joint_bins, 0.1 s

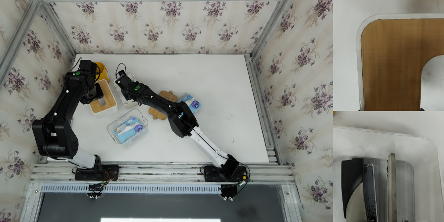R joints 51 157 142 -37 20 12, 455 178 50, 65 24 -72, 49 -86 15, 23. L joints -1 90 76 -62 -14 -27, 327 338 155, 24 25 -94, 47 -88 -11, 44. Camera -160 -32 965, 46 1 -89, 1 -100 -1

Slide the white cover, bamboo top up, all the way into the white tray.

128 128 128 128 128 128 69 128 128 128 128 128 128 0
